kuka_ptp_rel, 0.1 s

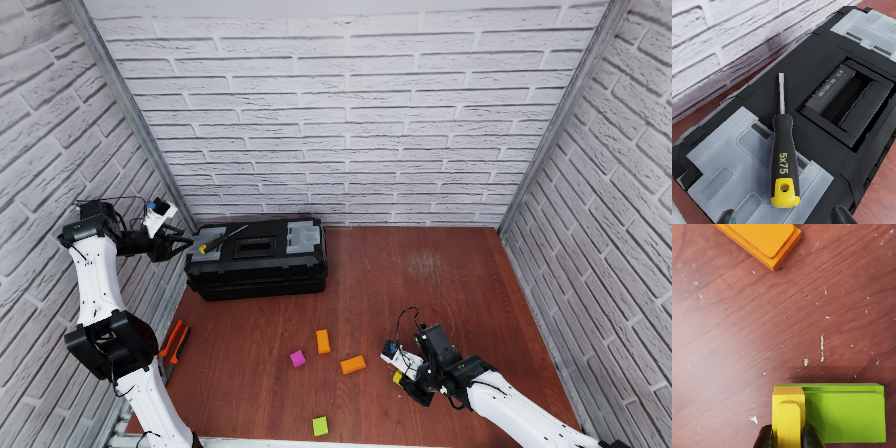R joints 28 70 34 -31 -15 -28, 210 -154 52, 22 39 -90, 85 -53 -2, 14. L joints 30 130 143 -80 54 63, 485 431 271, 60 -58 -55, -69 -72 1, 46. Camera -53 -12 891, 69 4 -72, 3 -100 -3

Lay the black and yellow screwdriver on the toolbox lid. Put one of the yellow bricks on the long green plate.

R: PTP_REL {A1 -1.26, A2 0.23, A3 -0.16, A4 -0.29, A5 -0.69, A6 -1.57}
R: GRIP(0.0)
L: GRIP(46.3)
